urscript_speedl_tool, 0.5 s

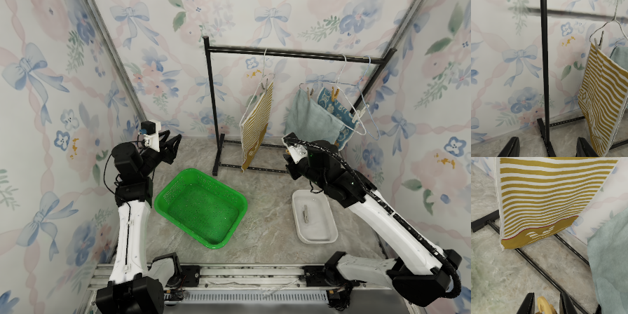R 196 533 443, -29 46 84, 81 -35 47, 19. L -211 479 480, 43 1 90, 90 -1 -43, 43. Camera 893, 1 78 63, 100 -1 0

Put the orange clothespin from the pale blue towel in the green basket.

speedl(in_tool([0.004, -0.107, 0.027, 0.19, -0.07, -0.05]), a=5) # right
rq_move(255) # right
speedl(in_tool([0.000, 0.000, 0.000, 0.00, 0.00, 0.00]), a=5) # left
rq_move(134) # left
